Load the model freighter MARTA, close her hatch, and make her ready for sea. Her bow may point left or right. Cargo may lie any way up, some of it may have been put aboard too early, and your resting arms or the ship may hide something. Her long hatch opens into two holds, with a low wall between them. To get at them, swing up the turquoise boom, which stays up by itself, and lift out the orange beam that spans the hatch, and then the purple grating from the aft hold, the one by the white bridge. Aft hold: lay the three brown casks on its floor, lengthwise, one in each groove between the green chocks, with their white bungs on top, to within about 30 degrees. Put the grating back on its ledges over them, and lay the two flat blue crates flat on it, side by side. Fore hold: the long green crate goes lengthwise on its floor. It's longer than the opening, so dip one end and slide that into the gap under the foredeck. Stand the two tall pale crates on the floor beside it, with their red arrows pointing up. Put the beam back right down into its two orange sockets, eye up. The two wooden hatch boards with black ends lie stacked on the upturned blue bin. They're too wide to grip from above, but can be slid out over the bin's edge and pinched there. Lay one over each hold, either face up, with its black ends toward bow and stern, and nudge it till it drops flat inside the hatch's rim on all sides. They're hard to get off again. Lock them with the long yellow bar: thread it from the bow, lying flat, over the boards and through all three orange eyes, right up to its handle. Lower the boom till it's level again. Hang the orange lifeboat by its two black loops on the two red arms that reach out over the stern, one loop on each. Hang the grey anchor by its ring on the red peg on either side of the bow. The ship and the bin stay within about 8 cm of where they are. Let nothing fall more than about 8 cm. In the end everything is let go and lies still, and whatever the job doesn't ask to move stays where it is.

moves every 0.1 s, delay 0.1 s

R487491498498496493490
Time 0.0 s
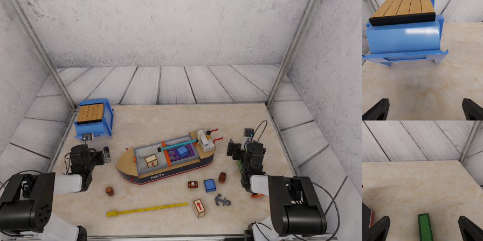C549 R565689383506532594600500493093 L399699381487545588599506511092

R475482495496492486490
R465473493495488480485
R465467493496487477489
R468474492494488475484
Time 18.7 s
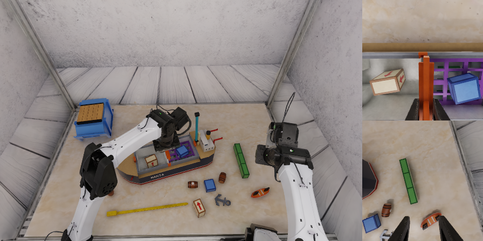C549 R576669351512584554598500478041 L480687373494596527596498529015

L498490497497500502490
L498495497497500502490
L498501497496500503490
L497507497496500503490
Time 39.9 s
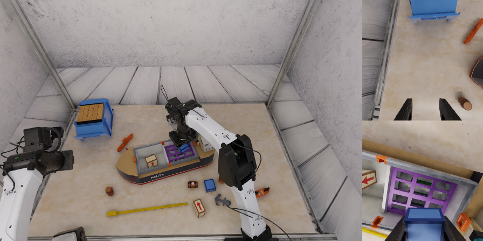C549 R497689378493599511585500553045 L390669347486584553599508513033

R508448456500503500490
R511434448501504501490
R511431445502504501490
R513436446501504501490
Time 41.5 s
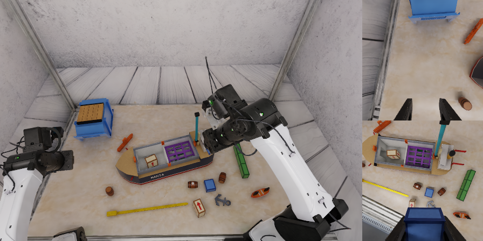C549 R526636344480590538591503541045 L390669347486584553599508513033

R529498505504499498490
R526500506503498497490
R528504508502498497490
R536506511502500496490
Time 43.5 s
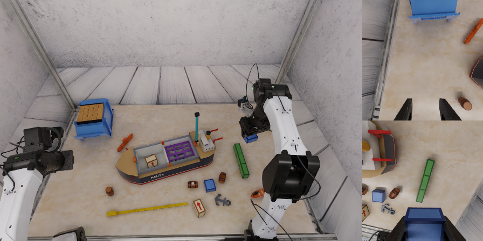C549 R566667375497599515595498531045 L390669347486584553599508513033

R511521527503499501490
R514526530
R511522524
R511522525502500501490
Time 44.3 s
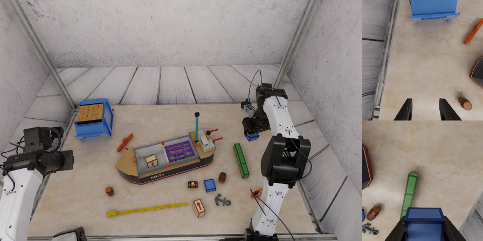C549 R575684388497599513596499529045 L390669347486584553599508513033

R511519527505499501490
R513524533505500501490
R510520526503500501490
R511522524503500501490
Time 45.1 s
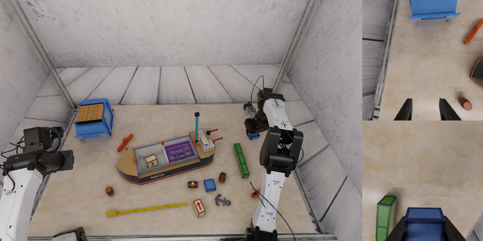C549 R584700401498599514596498527045 L390669347486584553599508513033

R504518513503500502490
R501511510503500501490
R499509508503500501490
R498513505
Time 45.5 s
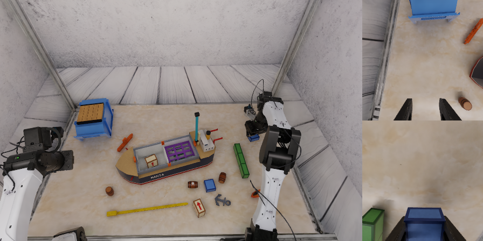C549 R586705404498599515596498527045 L390669347486584553599508513033

R498517502
R497517500
R497515500
R497514500
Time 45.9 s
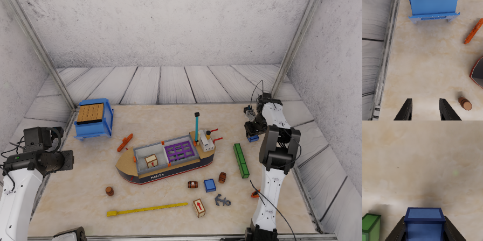C549 R586707404498599516596498527045 L390669347486584553599508513033

R497516499
R497514498
R497512500500499502490
R497512500
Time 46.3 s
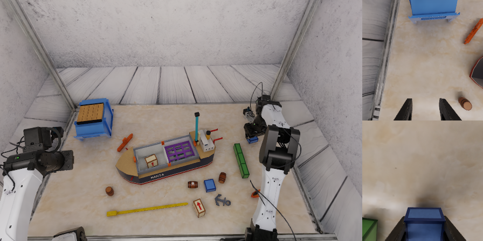C549 R586710404498599516596498527045 L390669347486584553599508513033

R497511499
R497510498
R497509498
R497508498
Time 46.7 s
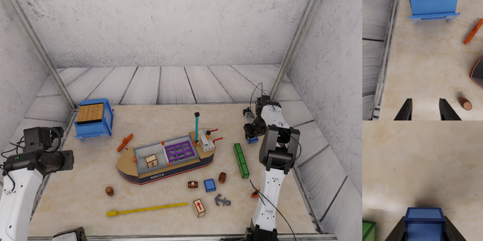C549 R586711404498599516596497527045 L390669347486584553599508513033

R497508498
R497508498
R497507498
R498505499
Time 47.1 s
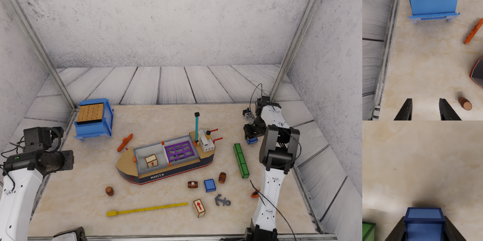C549 R585712404497599516596499528045 L390669347486584553599508513033

R499502500
hold
hold
hold
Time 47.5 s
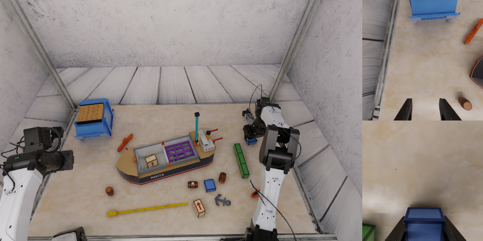C549 R585713404496599516596500528045 L390669347486584553599508513033

R500499500499500500521
R500499500499500500521
R500499500500500500515
R501497501
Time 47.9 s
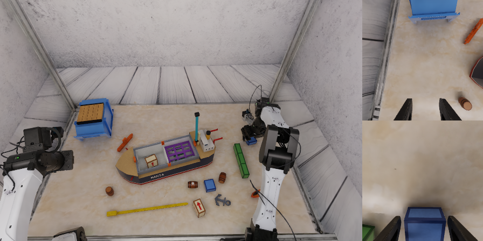C549 R585714404496599515596500528064 L390669347486584553599508513033

R501496501
R501496501
R500491500
R500486499
R500476498
R500468497
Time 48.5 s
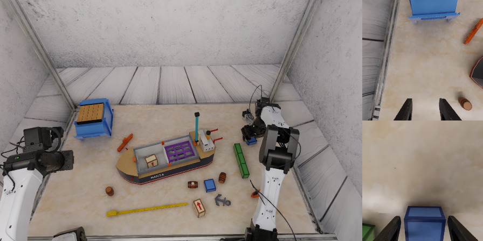C549 R585713403496599514596500528064 L390669347486584553599508513033

R492459492500498499500
R484453485500495499500
R471446475500491499488
R461440469500488498488
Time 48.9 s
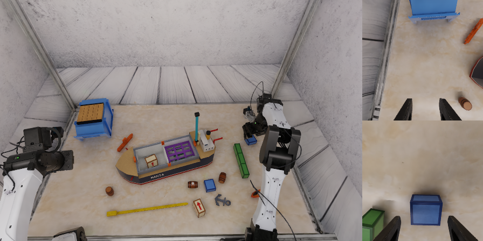C549 R584703401495599513596501530060 L390669347486584553599508513033

R452440463500485498484
R450445459498485498491
R455450456497486498487
R458452455496487498491
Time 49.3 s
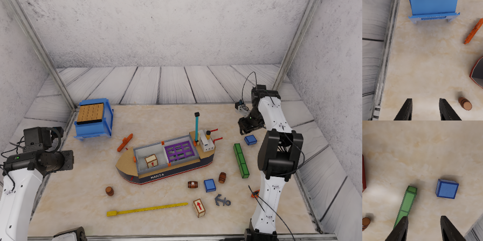C549 R568685392494599515590499544041 L390669347486584553599508513033

R459452454496488497487
R459451453497488497491
R460447455501488497489
R461444457505488497493
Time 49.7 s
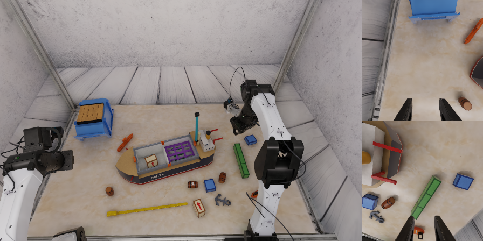C549 R555671381493599512583499556026 L390669347486584553599508513033

R462444458509489498500
R462445459512489499500
R463449460515490501500
R463451462518490502500
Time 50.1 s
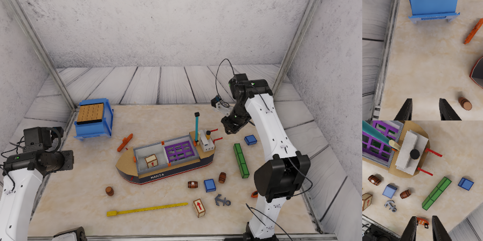C549 R541654370490597522573492568022 L390669347486584553599508513033

R461457464517489503500
R459463467514487503500
R459475476510486501500
R459483484508486500500
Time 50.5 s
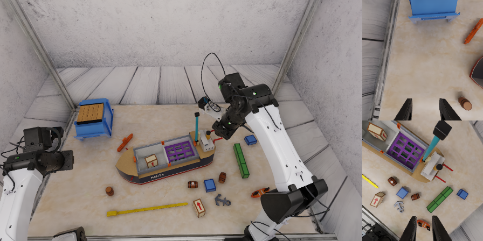C549 R527642358481593533561485578022 L390669347486584553599508513033

R467487490506488500500
R467491490507487500500
R465495490509484500500
R458498489509480499500
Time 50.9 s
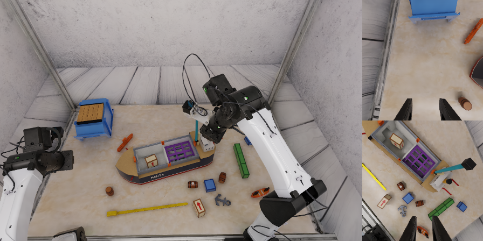C549 R515639353475591534548481586022 L390669347486584553599508513033

R456498490510478498500
R468495496509484499500
R467501500508483497500
R464506502507481495500
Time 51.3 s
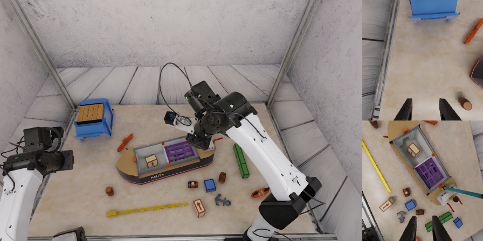C549 R504639349470590532529476593022 L390669347486584553599508513033

R470505503506485496500
R476515507503484493500
R484523513502485490500
R487520512502487491500
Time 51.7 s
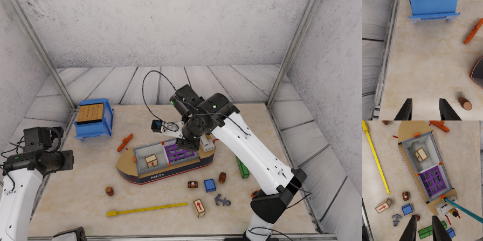C549 R496645349471592527510475596022 L390669347486584553599508513033

R491525516499488490500
R495526520498490489500
R497526520498490490500
R501533521496491489500
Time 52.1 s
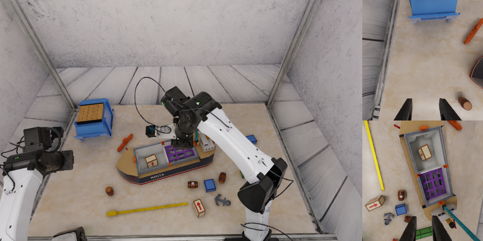C549 R492654355478595521497478597022 L390669347486584553599508513033

R503535522496491489500
R503535524496491489500
R503536524496492490500
R505537523495492490500
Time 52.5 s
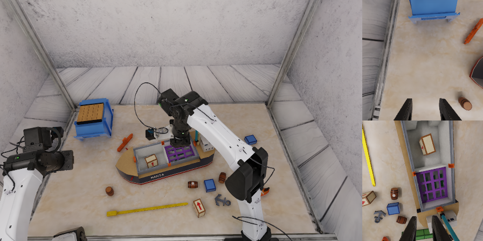C549 R492666362487598513487485598022 L390669347486584553599508513033

R506537523495492491500
R505525516497494493500
R506525515497494494500
R505523514498494495500
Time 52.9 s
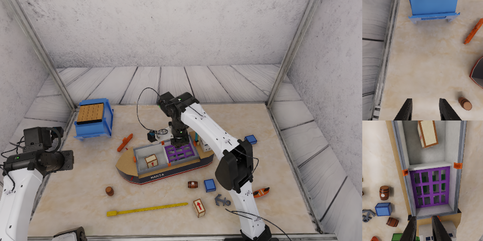C549 R493677369493599507480492598022 L390669347486584553599508513033

R505524516498494495500
R505525515497495495500
R504520513498496495500
R504516510499497496500
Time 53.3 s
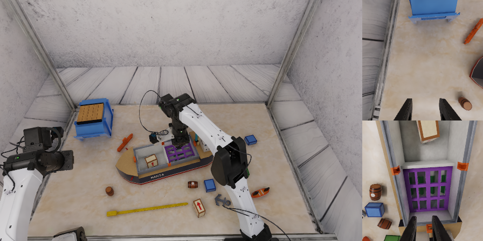C549 R493684374496600504476495597022 L390669347486584553599508513033

R505512506499497496500
R506511504499497496500
R505511505499498497500
R505511505499498497500
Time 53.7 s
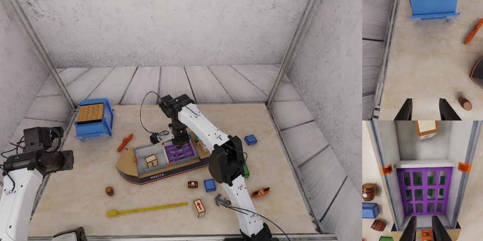C549 R494687375497600502473497596022 L390669347486584553599508513033

R504511505499498497500
R504511506499498497500
R503508504499499497500
R503506502
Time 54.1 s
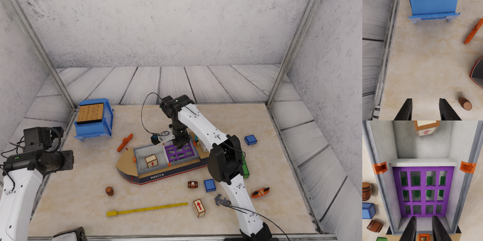C549 R494690377498600502472498596022 L390669347486584553599508513033

R504503500
R504502498
R505503498499500497500
R505504498499500497500
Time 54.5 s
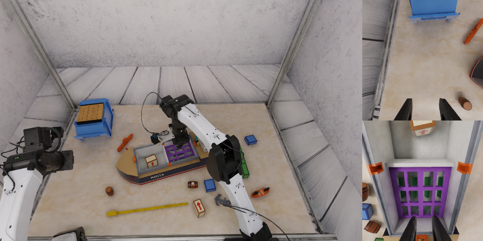C549 R494689378498600502472497596022 L390669347486584553599508513033

R504504498
R503504497
R503504497
R502504498
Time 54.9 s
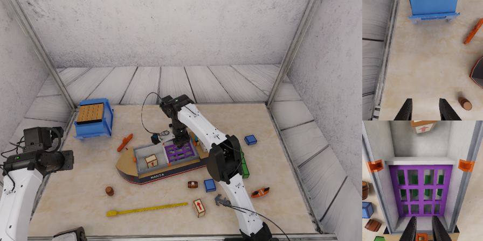C549 R495690377500600502472498596022 L390669347486584553599508513033

R501502499
hold
hold
R498507502501500501500
R496514504502500502500
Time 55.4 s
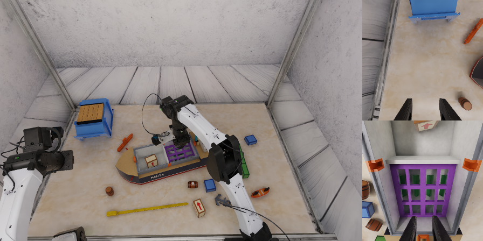C549 R495691377501600501472500596022 L390669347486584553599508513033

R495518505502500502500
R493513507505500504500
R493509508506500505500
R494508507505500504500
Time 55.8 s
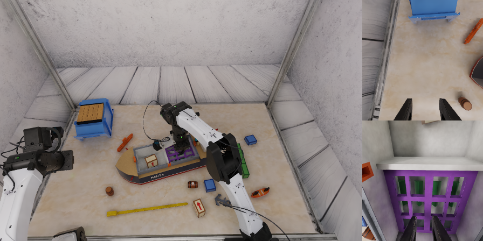C549 R497702375504600496472505596022 L390669347486584553599508513033

R493500508506500505500
R494502507505500504500
R494504507505500504500
R494505506504500503500
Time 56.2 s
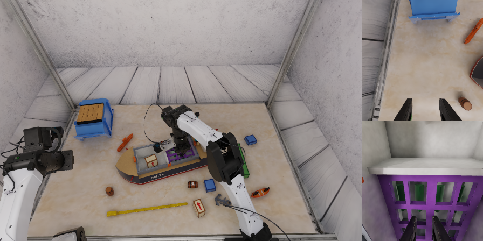C549 R496703375502600498472502596022 L390669347486584553599508513033

R495506506503500503500
R495506506502500502500
R495506506502500502500
R495506506502500502500
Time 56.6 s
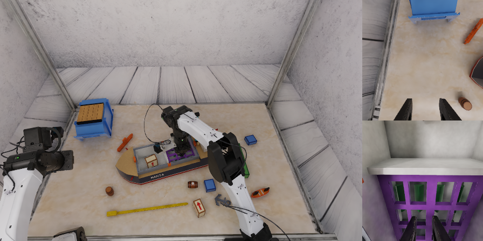C549 R496703375502600499472502596022 L390669347486584553599508513033

R495506506502500502500
R495506506502500502500
R495506506502500502477
R495506506502500502477
R497506501500500501492
R498506497
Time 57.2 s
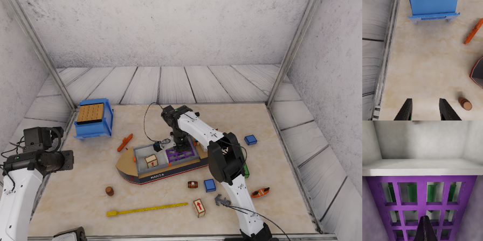C549 R496703378500600502472498596000 L390669347486584553599508513033

R498506497
R498506497
R499501497
R499496496
R499491496
R499485496
R499479496
R499474496
R499470496
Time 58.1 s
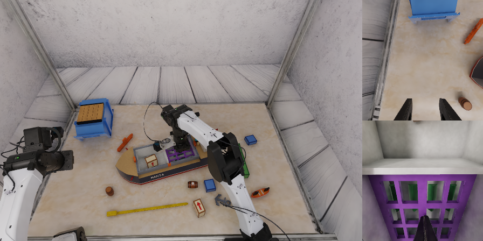C549 R495701378501600501472499596000 L390669347486584553599508513033

R500470495
R500472495
R500475494
R500481494
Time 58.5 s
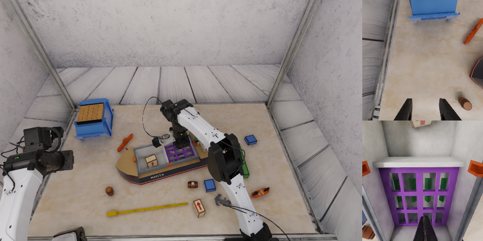C549 R495694378500600502472498596000 L390669347486584553599508513033

R501486493
R501490493
R500490495
R499490496
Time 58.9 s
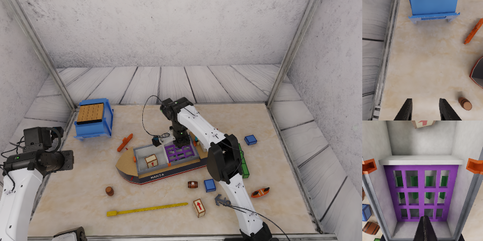C549 R496693378501600501472499596000 L390669347486584553599508513033

R499490496
R499491497
R499493498
R499494499
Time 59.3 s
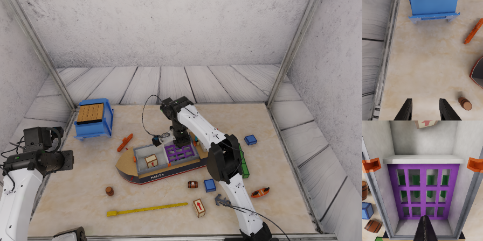C549 R496692377501600500472500596000 L390669347486584553599508513033

R499495500
R499497500
R499498500
hold
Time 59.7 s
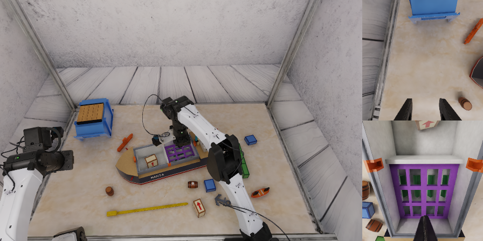C549 R496692377501600500472500596000 L390669347486584553599508513033

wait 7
R498505503502500501523
R496512505503500502523
R496518504502500502517
R496518504502500502500
R495510505503500502500
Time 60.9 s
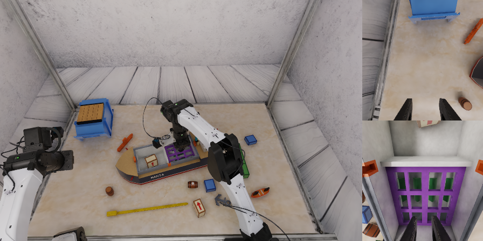C549 R496697377501600499472501596022 L390669347486584553599508513033

R496508504503500502500
R497506503503500502500
R499508501
R499506501
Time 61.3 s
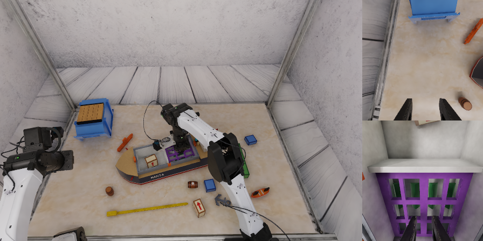C549 R496701377500600500472500596022 L390669347486584553599508513033

R498505502501500501500
R498504502
R499505501
R500507500
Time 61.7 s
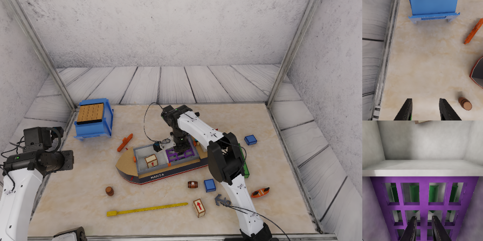C549 R495703377500600501472499596022 L390669347486584553599508513033

R500507500
R499502501
hold
hold
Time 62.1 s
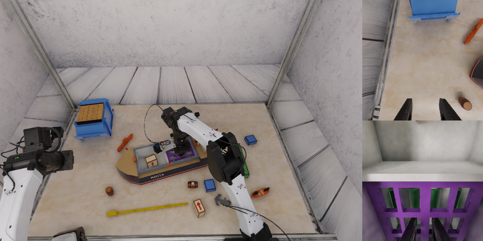C549 R495705377500600500472500596022 L390669347486584553599508513033

hold
hold
hold
hold
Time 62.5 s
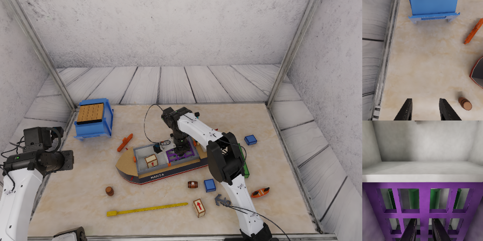C549 R495705377500600501472499596022 L390669347486584553599508513033

hold
hold
hold
hold
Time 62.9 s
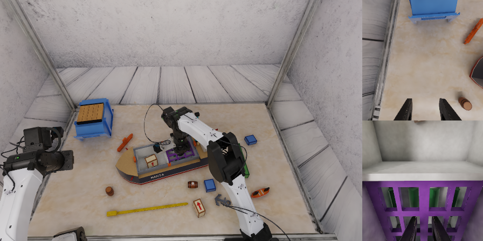C549 R495705377499600501472499596022 L390669347486584553599508513033

R500501500500500499477
R500501500500500500477
R500501500500500500491
R500501500500500500491
